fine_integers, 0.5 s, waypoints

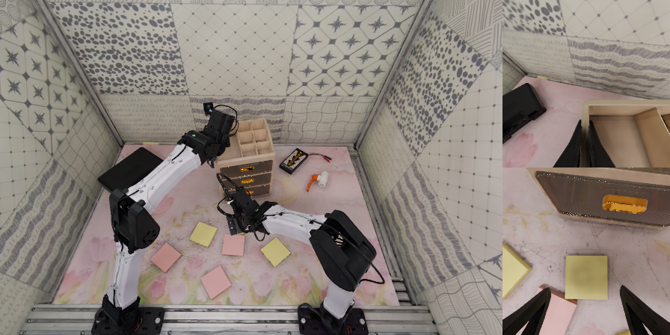R 309 -40 55, 46 16 -87, 33 -94 0, 93. L 531 80 273, 83 20 -52, 22 -97 -1, 9. Camera -114 -55 872, 64 0 -77, 0 -100 1
30894,-3994,5523,-29174,-5001,-7572,9257,53062,7975,27264,-26209,-2897,-14775,950

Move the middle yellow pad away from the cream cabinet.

31561,-3818,1784,-29182,-5010,-7630,9292,52940,7665,27354,-26236,-2828,-14815,348
